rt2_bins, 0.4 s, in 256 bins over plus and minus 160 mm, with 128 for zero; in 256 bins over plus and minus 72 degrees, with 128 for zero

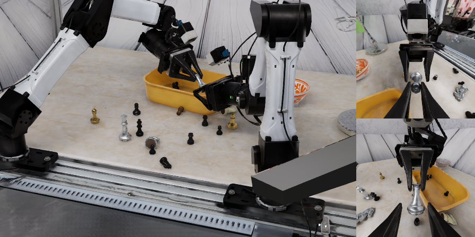R 318 -69 105, 49 84 -25, 86 -50 0, 52. L 341 -36 132, -48 -82 -30, -86 50 0, 17. Camera -965 -406 731, 84 27 -47, 30 -95 0

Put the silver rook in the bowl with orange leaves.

0 128 128 128 128 128 128 117 128 128 128 128 128 128 255
